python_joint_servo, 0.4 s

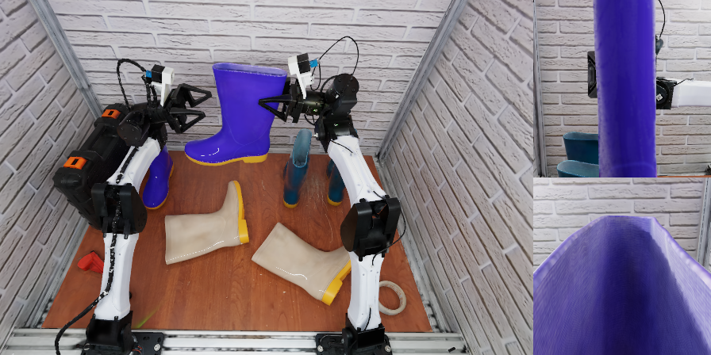R joints 10 125 130 25 -77 28, 473 -50 478, 2 99 12, 100 -2 1, 51. L joints -4 145 143 85 76 -85, 485 108 440, -4 -97 24, -100 5 3, 89. Camera -111 -42 868, 64 -3 -77, 0 -100 4
right.servo_j([0.183, 2.174, 2.262, 0.430, -1.344, 0.484])
right.gripper.move(0.051)
left.servo_j([-0.069, 2.531, 2.497, 1.489, 1.330, -1.477])
left.gripper.move(0.089)

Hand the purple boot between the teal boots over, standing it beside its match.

right.servo_j([0.185, 2.172, 2.259, 0.424, -1.321, 0.472])
right.gripper.move(0.010)
left.gripper.move(0.090)
